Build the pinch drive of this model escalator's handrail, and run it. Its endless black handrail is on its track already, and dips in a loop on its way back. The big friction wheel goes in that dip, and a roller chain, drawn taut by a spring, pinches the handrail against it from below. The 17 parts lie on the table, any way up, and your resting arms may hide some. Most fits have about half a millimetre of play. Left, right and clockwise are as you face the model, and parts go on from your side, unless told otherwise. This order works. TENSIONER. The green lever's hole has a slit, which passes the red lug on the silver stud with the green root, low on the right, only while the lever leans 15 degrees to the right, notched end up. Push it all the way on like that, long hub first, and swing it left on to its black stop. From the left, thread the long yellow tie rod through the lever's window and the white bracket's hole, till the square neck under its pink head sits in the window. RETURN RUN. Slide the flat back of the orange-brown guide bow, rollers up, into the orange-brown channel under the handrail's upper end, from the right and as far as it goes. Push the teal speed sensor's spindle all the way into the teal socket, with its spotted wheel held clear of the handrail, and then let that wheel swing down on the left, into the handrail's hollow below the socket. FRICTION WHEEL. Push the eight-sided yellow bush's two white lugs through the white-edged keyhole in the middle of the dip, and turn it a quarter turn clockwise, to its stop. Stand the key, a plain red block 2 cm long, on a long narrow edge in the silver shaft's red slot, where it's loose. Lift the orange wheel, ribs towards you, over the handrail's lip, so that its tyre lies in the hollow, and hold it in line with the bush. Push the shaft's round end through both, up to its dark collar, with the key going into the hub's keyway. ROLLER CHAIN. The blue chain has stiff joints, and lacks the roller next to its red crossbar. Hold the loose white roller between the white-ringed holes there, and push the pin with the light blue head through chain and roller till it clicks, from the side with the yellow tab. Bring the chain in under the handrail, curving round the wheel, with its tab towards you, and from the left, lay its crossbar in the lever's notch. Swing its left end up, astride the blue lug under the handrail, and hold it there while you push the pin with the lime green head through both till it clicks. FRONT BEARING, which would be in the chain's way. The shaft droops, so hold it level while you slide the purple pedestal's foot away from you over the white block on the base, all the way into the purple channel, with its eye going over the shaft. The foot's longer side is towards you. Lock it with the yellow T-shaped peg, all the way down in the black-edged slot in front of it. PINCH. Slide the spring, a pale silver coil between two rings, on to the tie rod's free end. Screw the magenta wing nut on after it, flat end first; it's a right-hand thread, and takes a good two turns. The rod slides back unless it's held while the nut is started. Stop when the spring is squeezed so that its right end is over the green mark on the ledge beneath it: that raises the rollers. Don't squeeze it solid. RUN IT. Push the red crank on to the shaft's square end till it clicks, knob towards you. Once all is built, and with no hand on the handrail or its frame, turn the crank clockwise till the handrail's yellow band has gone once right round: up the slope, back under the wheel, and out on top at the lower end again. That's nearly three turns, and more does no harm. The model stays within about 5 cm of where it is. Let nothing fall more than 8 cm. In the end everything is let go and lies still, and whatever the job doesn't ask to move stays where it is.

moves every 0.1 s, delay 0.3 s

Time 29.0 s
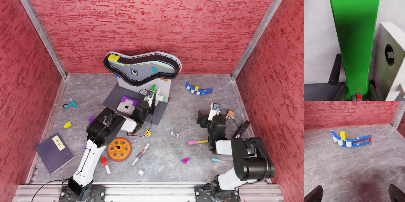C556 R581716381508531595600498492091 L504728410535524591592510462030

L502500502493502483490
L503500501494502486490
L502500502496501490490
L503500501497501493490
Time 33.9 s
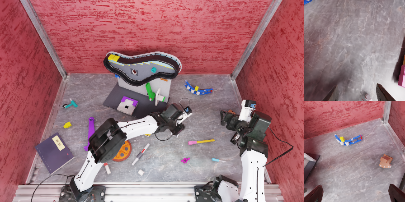C556 R595684359498546589598519492091 L544724362559574531548499412052

L499497461490518511500
L497502465491516510500
L498504468492514509500
L501503473493512507500
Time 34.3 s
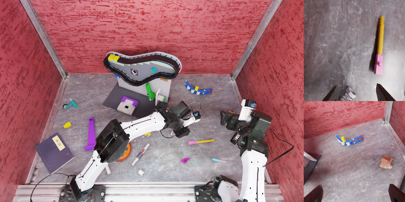C556 R595684359497546589598519493091 L548721353555583512529495404052

L503503478495509504500
L503504483496506502500
L504504488498504501500
L506505491498503500500
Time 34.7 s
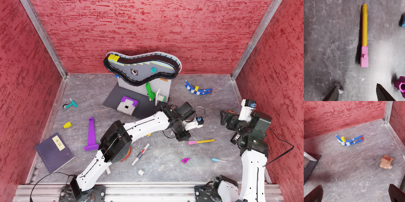C556 R595684359497546589598519493091 L548722346549587500519490402052

L507505492499503500500
L508505492499503499500
L508501493500503499500
L508498493500503498500
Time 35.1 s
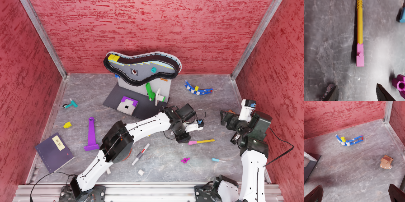C556 R595684359497546589598519493091 L548724345547588498517488402052

L507496494500503498500
L507496494500503498500
L506496494
L506496494
